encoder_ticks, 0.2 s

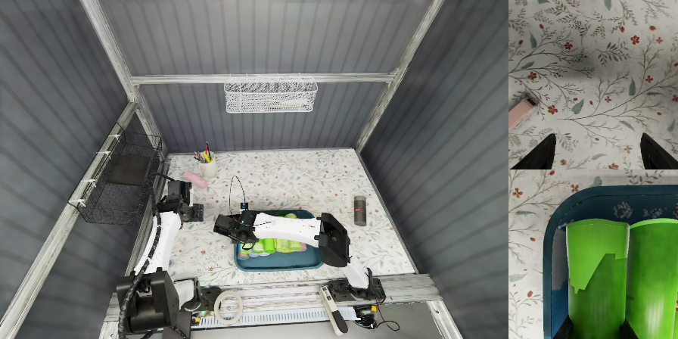R joints 70 126 107 -63 21 69, 210 105 89, 36 0 -93, 0 -100 0, 33. L joints 4 71 52 -47 2 5, 288 321 136, 42 -1 -91, -1 -100 0, 70. Camera -124 90 908, 63 -4 -77, -6 -100 0
2848,3480,3266,1328,2285,2829,33,2091,2851,2645,1515,2068,2101,70

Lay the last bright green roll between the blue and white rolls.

2839,3475,3219,1384,2282,2818,0,2091,2851,2645,1515,2068,2101,70
